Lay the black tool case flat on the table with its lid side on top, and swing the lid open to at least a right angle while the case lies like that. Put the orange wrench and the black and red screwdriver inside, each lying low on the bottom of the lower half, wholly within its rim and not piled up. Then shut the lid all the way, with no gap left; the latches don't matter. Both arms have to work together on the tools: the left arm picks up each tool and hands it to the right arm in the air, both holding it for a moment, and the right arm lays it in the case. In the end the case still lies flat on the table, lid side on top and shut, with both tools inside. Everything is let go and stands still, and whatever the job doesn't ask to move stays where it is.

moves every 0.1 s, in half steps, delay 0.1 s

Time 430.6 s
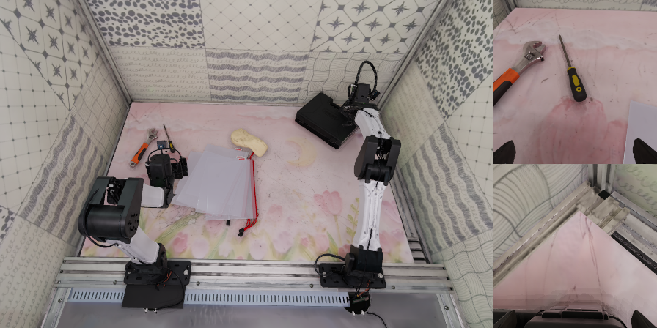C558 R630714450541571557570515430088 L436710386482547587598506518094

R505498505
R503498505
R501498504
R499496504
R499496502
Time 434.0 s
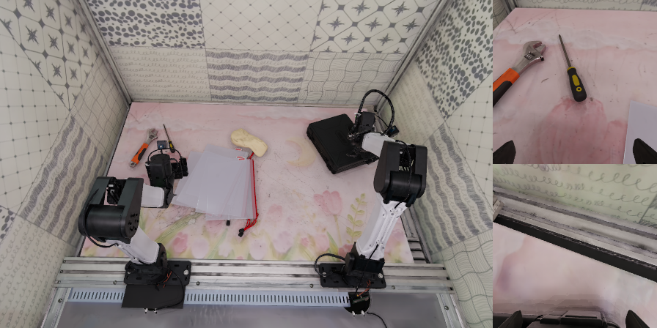C558 R636713403564570533532515406079 L436710386482547587598506518094

R513492391500538500490
R512490387500540500490
R510490394500536498490
R509490388500538498490
R510490384500540498490
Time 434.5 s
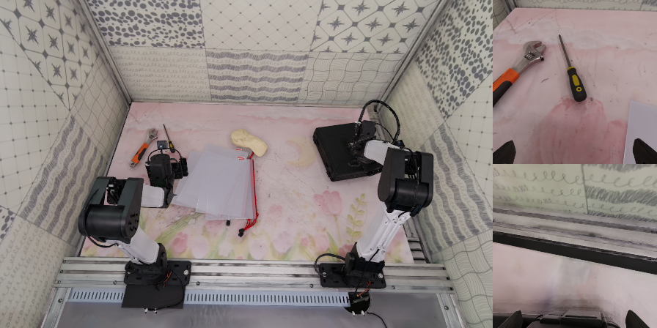C558 R637713388568570522516515402079 L436710386482547587598506518094

R508490393500536498490
R507490397500536498490
R507490405499534496490
R508490409499532496490
R506488420499526494490
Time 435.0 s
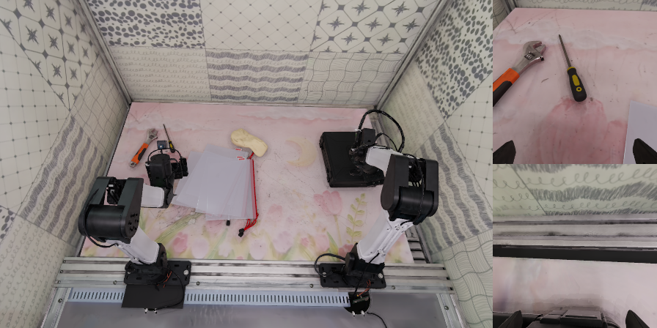C558 R637713375569571511501515401078 L436710386482547587598506518094

R506490428499524494490
R506488434500522494490
R506488436500520494490
R507488438499520494490
R506490443499518494490
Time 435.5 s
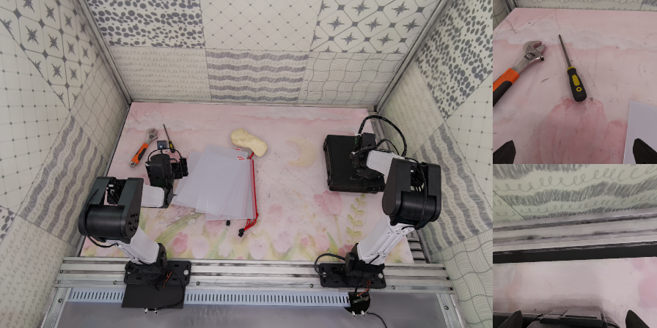C558 R636713368570571506493515401078 L436710386482547587598506518094

R507490447499518494490
R506490445499518494490
R507490447499516494490
R507490453499514494490
R506488459499512494490
